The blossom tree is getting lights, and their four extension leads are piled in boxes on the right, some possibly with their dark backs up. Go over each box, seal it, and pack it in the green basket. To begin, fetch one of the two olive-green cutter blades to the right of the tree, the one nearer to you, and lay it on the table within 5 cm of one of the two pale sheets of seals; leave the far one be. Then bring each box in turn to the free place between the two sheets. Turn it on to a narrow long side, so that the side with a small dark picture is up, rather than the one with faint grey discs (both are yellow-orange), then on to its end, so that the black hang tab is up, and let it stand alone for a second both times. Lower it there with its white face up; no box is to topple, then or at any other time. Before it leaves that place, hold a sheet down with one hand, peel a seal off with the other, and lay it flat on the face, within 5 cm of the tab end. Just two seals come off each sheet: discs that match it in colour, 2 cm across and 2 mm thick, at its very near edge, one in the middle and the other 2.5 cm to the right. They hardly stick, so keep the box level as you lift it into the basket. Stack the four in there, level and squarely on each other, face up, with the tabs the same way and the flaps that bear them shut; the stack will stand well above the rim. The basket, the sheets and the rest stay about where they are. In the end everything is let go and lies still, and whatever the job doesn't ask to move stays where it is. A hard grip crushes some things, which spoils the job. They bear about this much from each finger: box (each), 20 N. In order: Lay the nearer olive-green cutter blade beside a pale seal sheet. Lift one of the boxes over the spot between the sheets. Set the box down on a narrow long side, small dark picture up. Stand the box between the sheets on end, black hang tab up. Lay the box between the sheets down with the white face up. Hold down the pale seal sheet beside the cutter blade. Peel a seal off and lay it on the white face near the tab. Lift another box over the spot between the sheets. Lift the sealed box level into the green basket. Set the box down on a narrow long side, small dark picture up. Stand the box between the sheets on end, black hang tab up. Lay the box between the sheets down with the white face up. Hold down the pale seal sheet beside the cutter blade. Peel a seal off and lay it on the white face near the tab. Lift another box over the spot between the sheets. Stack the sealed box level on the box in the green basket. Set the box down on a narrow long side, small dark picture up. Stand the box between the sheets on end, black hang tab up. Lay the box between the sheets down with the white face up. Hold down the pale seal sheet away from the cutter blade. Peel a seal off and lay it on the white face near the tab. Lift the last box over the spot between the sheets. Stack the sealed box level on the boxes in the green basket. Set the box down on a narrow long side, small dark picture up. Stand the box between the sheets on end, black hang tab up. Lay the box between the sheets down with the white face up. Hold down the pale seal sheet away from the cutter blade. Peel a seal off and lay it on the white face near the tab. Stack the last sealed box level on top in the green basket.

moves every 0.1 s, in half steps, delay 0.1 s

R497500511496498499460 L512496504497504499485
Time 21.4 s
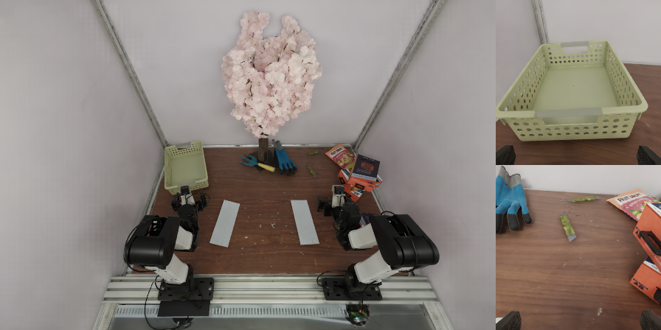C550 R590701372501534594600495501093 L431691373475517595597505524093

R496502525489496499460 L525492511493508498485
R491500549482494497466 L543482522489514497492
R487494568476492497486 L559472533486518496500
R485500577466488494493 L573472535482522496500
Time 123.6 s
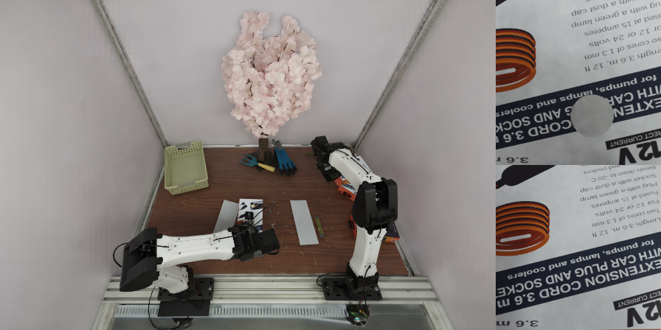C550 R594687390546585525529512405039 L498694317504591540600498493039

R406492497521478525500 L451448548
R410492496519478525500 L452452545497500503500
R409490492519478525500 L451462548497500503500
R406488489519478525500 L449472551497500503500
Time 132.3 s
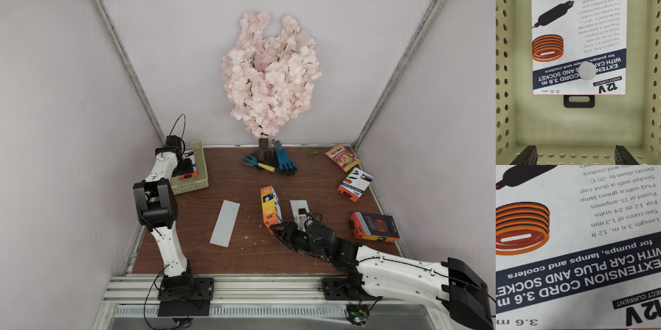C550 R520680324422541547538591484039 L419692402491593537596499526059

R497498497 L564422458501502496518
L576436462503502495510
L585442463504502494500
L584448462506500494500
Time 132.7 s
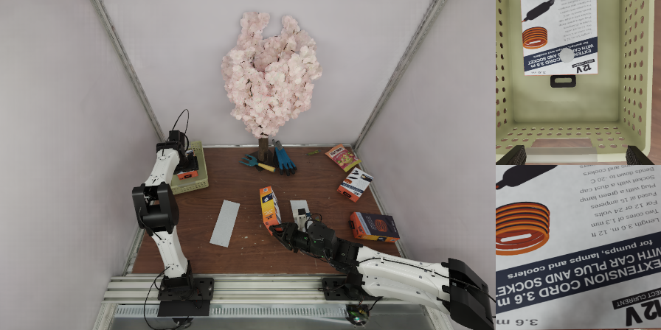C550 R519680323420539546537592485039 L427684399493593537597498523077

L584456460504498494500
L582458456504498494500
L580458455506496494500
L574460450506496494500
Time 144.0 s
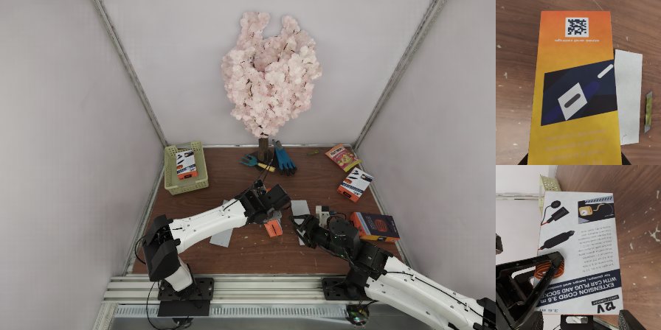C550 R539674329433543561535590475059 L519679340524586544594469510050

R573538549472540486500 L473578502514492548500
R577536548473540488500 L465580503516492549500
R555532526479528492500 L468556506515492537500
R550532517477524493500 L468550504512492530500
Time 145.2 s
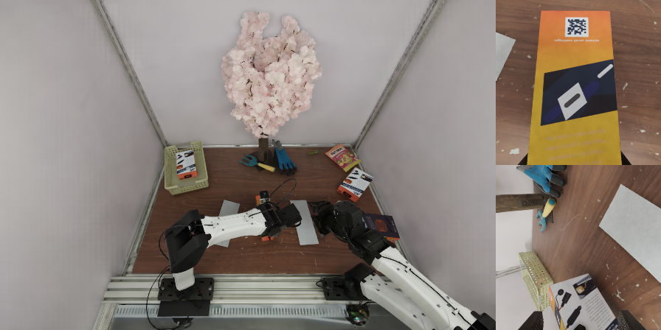C550 R560680344464559572527581447059 L516695341497584555599496511050

R513516496487508500500 L482544497501498510500
R511514496489508499500 L482542497501498510500
R511516494489506499500 L482540497500498513500
R511516494489506499500 L482538497500498513500
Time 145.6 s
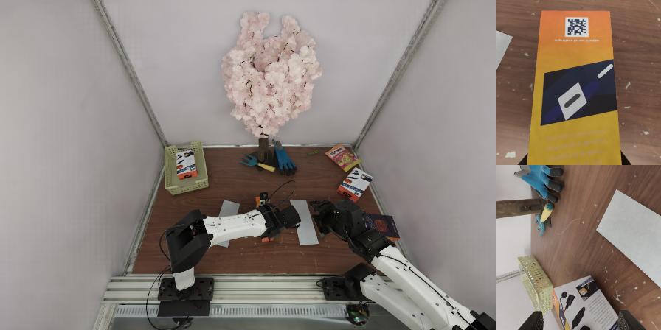C550 R561681345466560572526580446059 L516697341497584555599496511050

R511514494489506499500 L482536496500498513500
R509514495489504499500 L482534496501498510500
R508514493489504499500 L480532496499498511500
R506512494492504501500 L479532494499498511500
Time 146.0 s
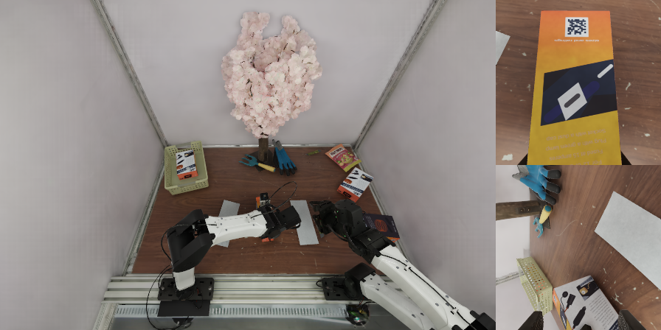C550 R562681345467561572526579444059 L516698341497583555599496511050

R502510493494502500500 L479532494497498511500
R501504497 L479532494497498511500
L480530492497498511528
L483526493497498509528
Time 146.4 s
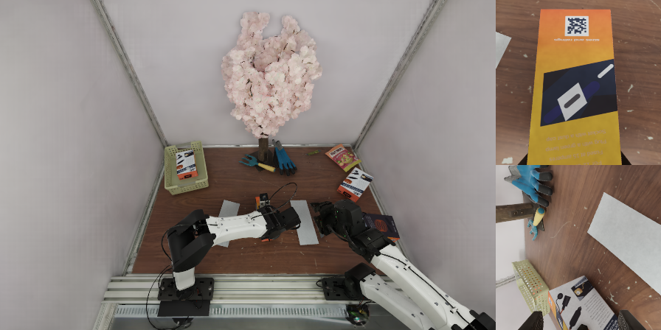C550 R563683344468564570525577441059 L515700341496582556599497512056

L490514495497500505516
hold
L502492499
L502492499
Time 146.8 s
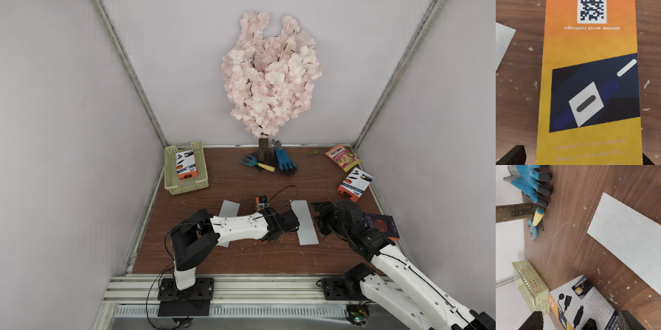C550 R563683344468564570525577441059 L513703341493583555599501512077

L502492499
L502492499
L502494499
L502494499
L502494499
L500494500
L501494502
L501496502
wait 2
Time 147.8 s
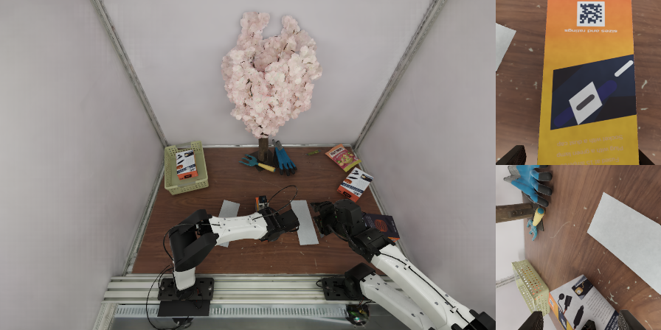C550 R563683344468564570525577441059 L514702341493583555599500512077

hold
L502500499503500503500
L506500498507502502500
L509500497511502503500
L509500497516504503500
L506500500516502503500
L503502503513500502500
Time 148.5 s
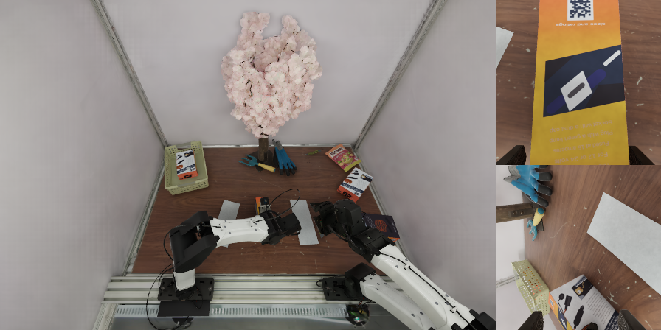C550 R563683344468564570525577441059 L515702339494581559600501509077

L503500508509498501500
L503500508506498500500
L502502506
L501502504
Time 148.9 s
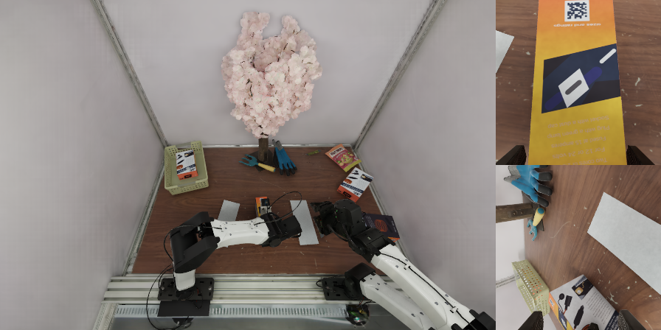C550 R563682344468564570525577441059 L515702339494579561600501509077

L501504504503498501470
L501504502501498502470
L500506500500498500484
L500506500
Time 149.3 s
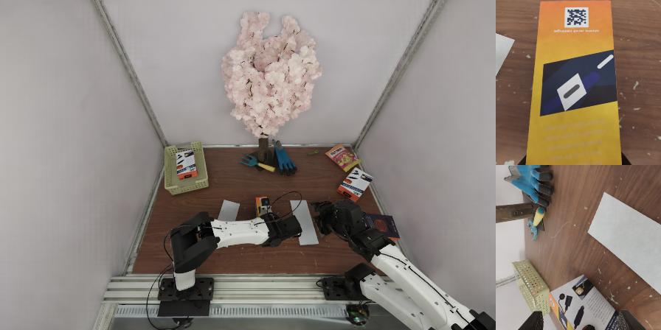C550 R563682344468564570525577441059 L515701340494578562600500510050

L500506500
L500506500
L500506500
L500506500
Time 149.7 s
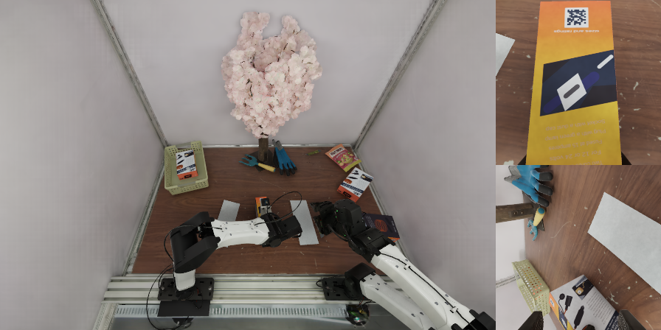C550 R563682344468564570525577441059 L515701340494578563600500510050

L500506500
L499506498
L499506498
L499504498
L499504498
L499504498
L501504497
R499506496494500500475 L501496497
R497510492489500497475 L502488499499500496500
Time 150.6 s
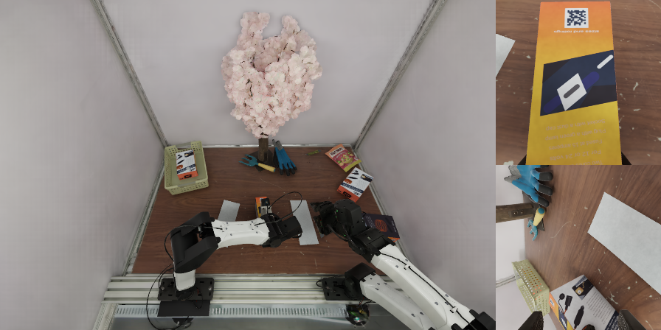C550 R563682344468564570525577441054 L515701340493577563600500510050

R497516486477500495486 L501468502493496492500
R497526478468502492500 L502448506487492487500
R500534468458502489500 L501430508479486480500
R501542460454504488500 L500420513473480475500
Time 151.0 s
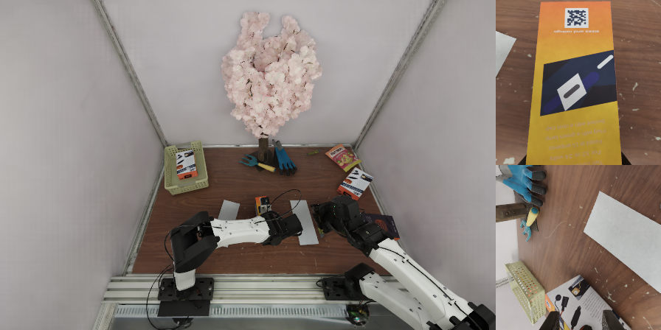C550 R562683345469570565527572436035 L516700340493580560599499513050

R503546453451504487500 L495422510467478471500
R504548448451504485500 L491428505464478468500
R506542449456506487500 L489440499461478466500
R506536454462506487500 L491442497459478465500
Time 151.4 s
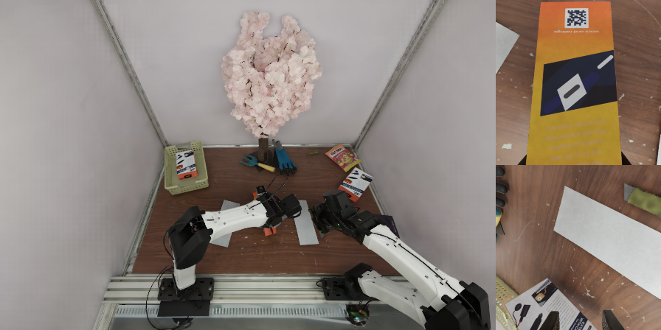C550 R561688342475583549531555422035 L516692345496588547596490526050

R508530460470504491500 L497442497460478463500
R508524466477504493500 L499442498461478460500
R508518472484504495500 L499450496460478463500
R507514477488504496500 L501454496460478463500
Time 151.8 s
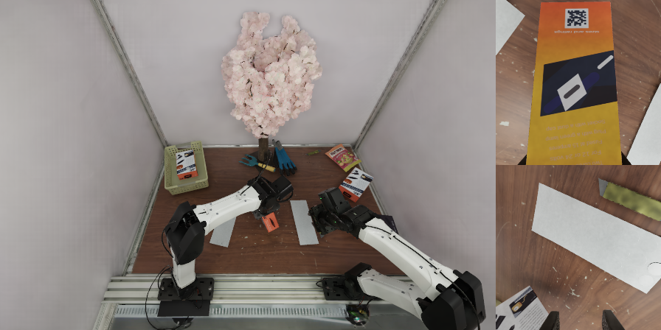C550 R562690339478589540532545417035 L514687347505595530589482542050

R506512479491502497500 L503456497460478461500
R506512479491502497500 L503464497460478461500
R505510484492502496500 L503468497458478461500
R504508488495502497500 L506470498458478461500
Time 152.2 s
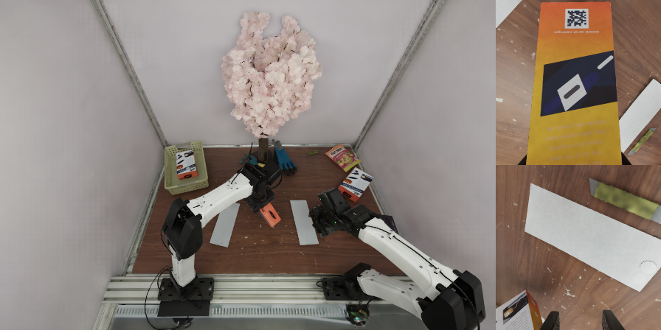C550 R562691337479590538532543415035 L512683350517598513578478558050

R502504493 L508468497460478461500
R503502497 L509468497461478460500
L509470497461478458500
L510470499463478458500
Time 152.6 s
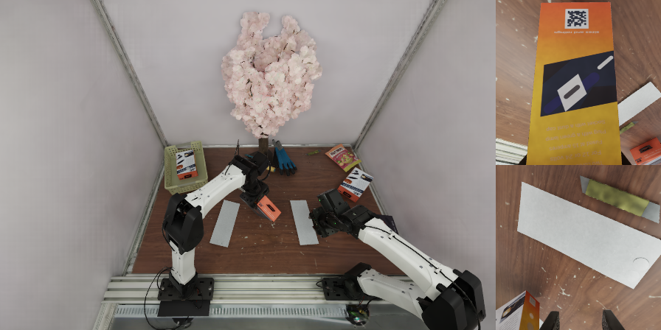C550 R562692336480591536531541414035 L510683353530595498565481573050

L511474501463478458500
L510476499462478456500
L512482498460478456500
L509488497460478456500
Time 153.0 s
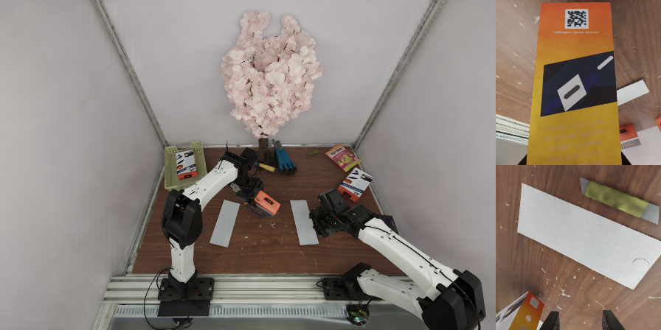C550 R562692336480591536531541414035 L509683355546588487551486585050

L512492498460476456500
L512492498462476456500
L515494499467480458500
L515496499472484461500
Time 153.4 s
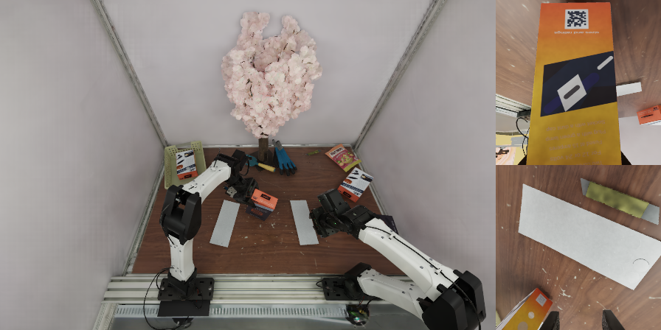C550 R562691336481591537531541414035 L507687356560577479537496593050

L516488499481490468500
L518488496489494474500
L516486497495496478500
L513490494496498480500
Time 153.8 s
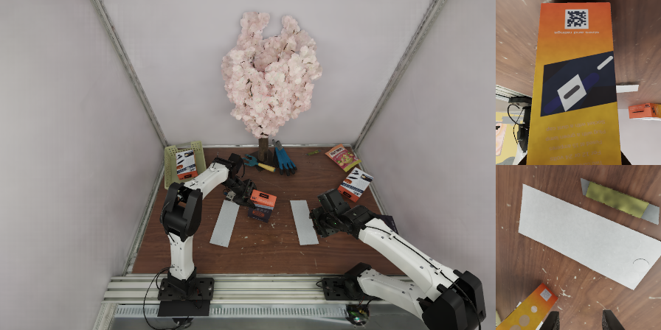C550 R562691336481591537531541414035 L508691357568570477531502595050

L509490495495498485500
L508492493496500487500
L506498494496500489500
L506500492497500491500
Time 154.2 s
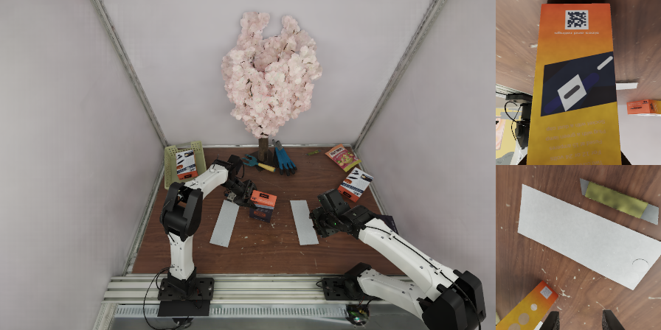C550 R562692336481591536531541414035 L509692357570567477530501595050

L504502492497500491500
L503502491496500493500
L503500491496500495500
L501498491
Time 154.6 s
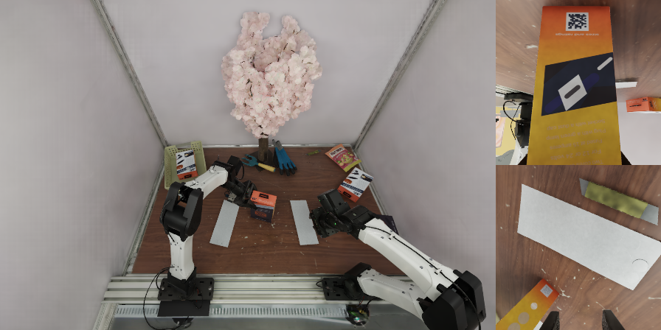C550 R562692336481591536531541414035 L509693358572566477530500595050

L501498491
L501498491
L501498491
L501498491
L501498491
L499498492
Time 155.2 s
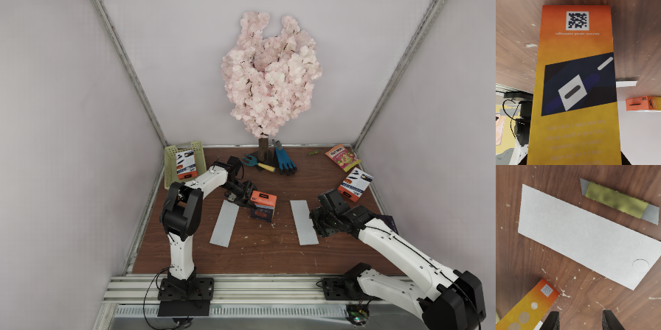C550 R562692336481591536531541414035 L509693358573565477530500596050

L499498492
R501502496493500498500 L498498494497500499538
R501504491488500496500 L498498494497500499538
R503506482478502490500 L499494496498500501521
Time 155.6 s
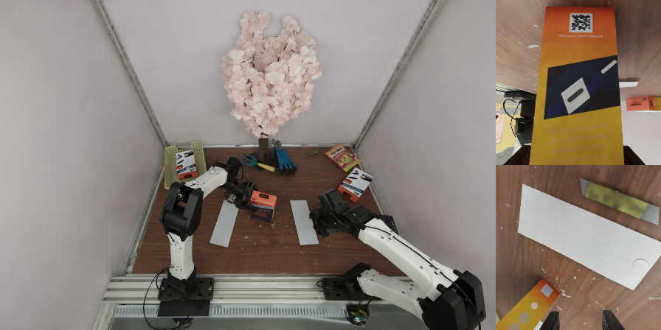C550 R562692336481591536531540414035 L509693357573564477529501596076

R503504476470504487500 L502490499
R501498470465504484500 L492492503
R504500463463504483500 L482492508
R509504457460506480500 L466494513
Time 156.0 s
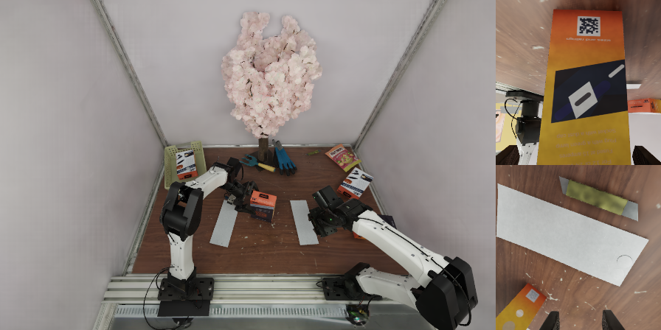C550 R562693334487596524532527409035 L509694356573564476529503596087

R514506453457506478500 L453494522
R513504458462506481500 L443494525506504498500
R514502460467506482500 L441494524508506497500
R510498467477504487500 L445490512513514500500
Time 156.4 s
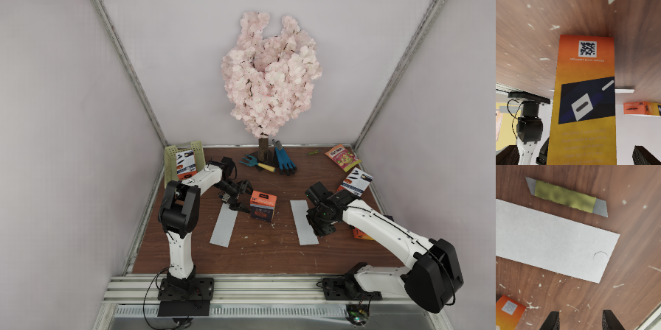C550 R563695330496600508531509405035 L501694359573565476528504596087

R506496475482502491500 L450486502518520504500
R506494481487502494500 L457478491527528510500
R504494486490500495500 L459474484534534514500
R503494489492500496500 L458466480539538516500
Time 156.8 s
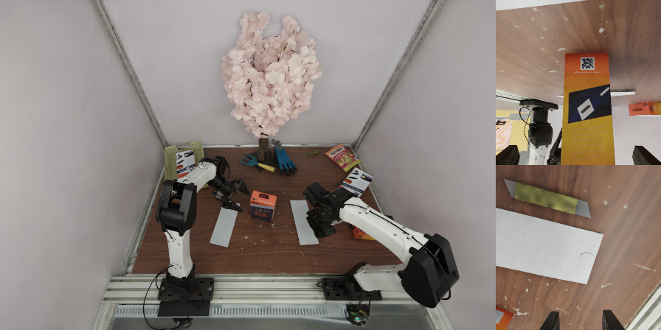C550 R564695328499600502531502405035 L494694359569568475535499594087

R501494491492500496500 L455456479546540516500
R501496491493500498500 L456448481548542518500
R502498493 L456450481548542518500
R502500493 L454456477547542520500
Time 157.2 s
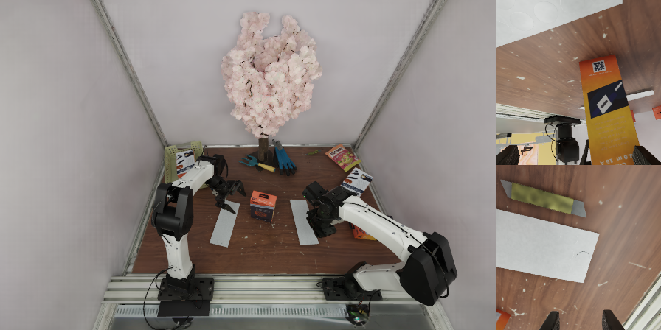C550 R564695327500600500531500405035 L489691356559577476552487585087

L454460477547542520500
L456462475545544521500
L455466473543544522500
L456468475543544522500
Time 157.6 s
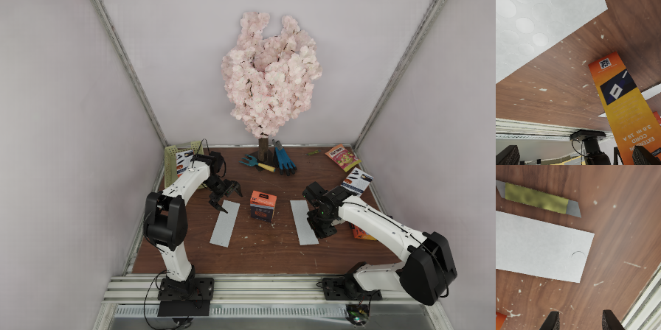C550 R564695326501600498531498405035 L483686353548586483567476570087

L453470473544544523500
L456468477544544523500
L459466478546544523500
L474466485545544521500
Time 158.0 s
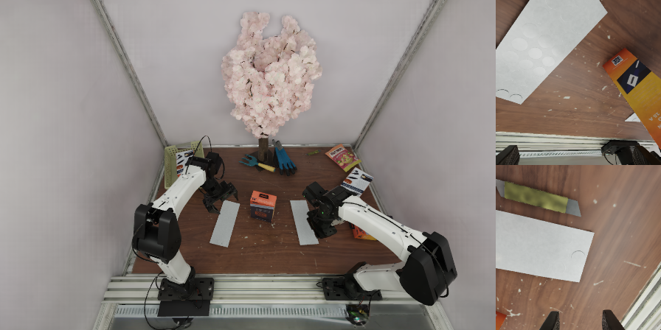C550 R564695326500600498531498405035 L477682349537593491582472550087

L491466491545542521500
L520464504545542521473
L542464511545540521473
L559462520547538520485
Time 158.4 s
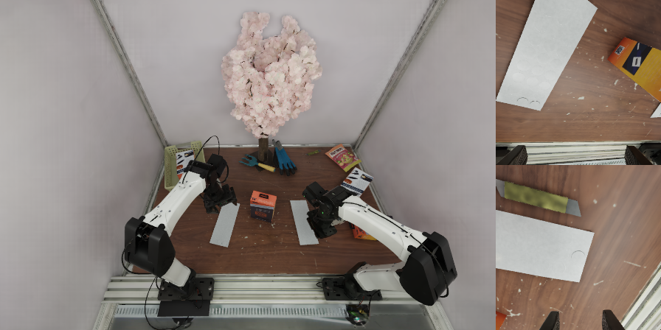C550 R564695326500600498531498405035 L478679344527596499593474527068

L567452530550534517500
L572444539551532515500
L575446542551530515500
L575452542549530515500
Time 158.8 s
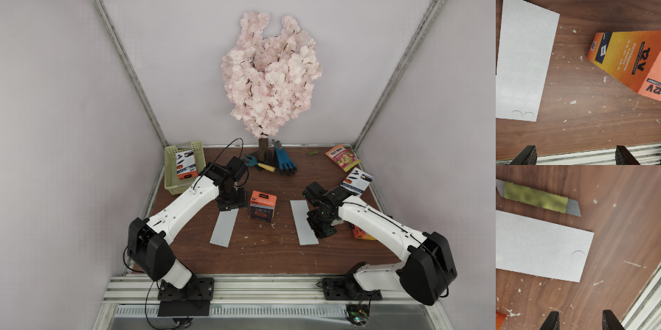C550 R564695326500600498531498405035 L490675343520597511598480503060

L573456541547528516500
L551460538539520510500
L544460538536516507500
L539460535534516506500
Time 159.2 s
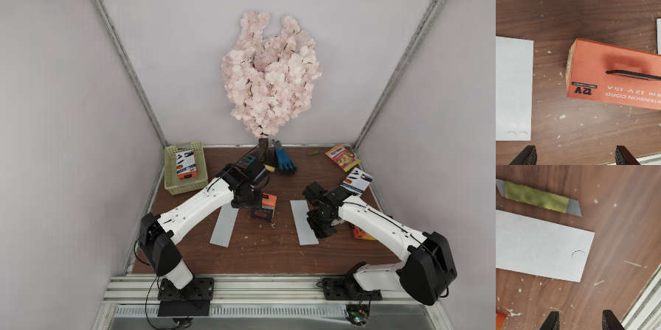C550 R564695326500600498531498405035 L501672345515596523598488485060

L541460535534516506500
L542462530531516504500
L528466528526510502500
L525466530523508501500
